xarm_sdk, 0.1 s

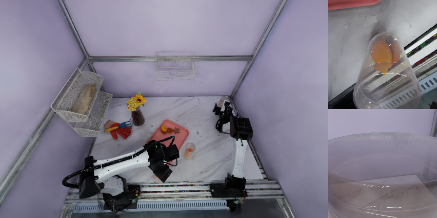R 605 -428 49, 98 -20 -1, -20 -98 0, 93. L 78 97 141, -2 1 -100, -66 -75 0, 93. Camera -118 67 899, 63 -1 -78, -2 -100 0
right.set_servo_cartesian([605.1, -428.2, 49.1, 162.2, -89.3, 6.3])
right.set_gripper_position(844)
left.set_servo_cartesian([77.6, 96.9, 140.6, 179.8, 1.1, -41.1])
left.set_gripper_position(844)

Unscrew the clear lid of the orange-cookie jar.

right.set_servo_cartesian([553.8, -417.8, 77.5, 177.6, -81.9, -9.2])
right.set_gripper_position(847)
left.set_servo_cartesian([78.9, 90.4, 121.7, 179.5, 0.6, -41.0])
left.set_gripper_position(850)
